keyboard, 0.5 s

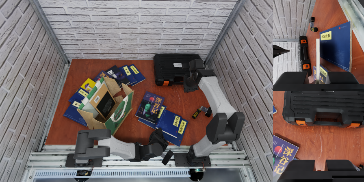R 310 760 479, -2 90 43, 100 0 4, 0. L 143 838 270, 68 37 64, -19 92 -33, 6. Camera 928, 1 84 54, 100 -1 0

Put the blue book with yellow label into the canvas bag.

L> a1 x6
